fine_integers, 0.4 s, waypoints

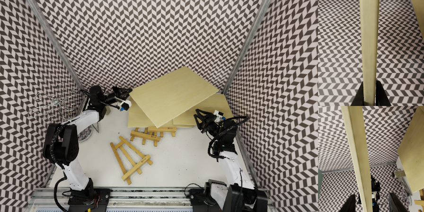R 339 -249 264, 83 56 -4, -10 9 -99, 39. L 483 114 289, 50 -87 -1, -1 0 -100, 9. Camera -110 -59 881, 63 1 -78, 0 -100 -1
33948,-24859,26361,-13996,8681,-6539,3878,48287,11443,28875,-5243,19337,-19228,865

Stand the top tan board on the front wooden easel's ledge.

33950,-24688,27848,-14093,7776,-6852,3980,48279,11444,28946,-5337,19296,-19143,0
